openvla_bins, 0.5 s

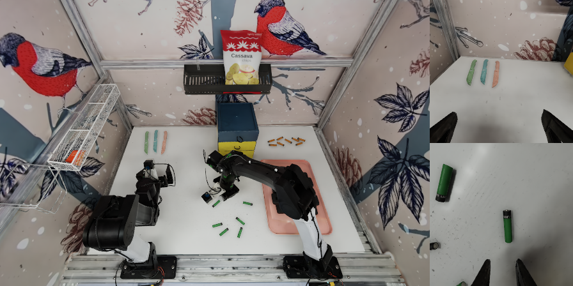R 36 239 883, -12 74 67, -60 -59 54, 30. L -260 113 897, -6 -64 77, 100 -7 2, 95. Camera 880, -1 -64 -77

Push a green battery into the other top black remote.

120 136 134 128 121 124 81 128 128 128 128 128 128 253
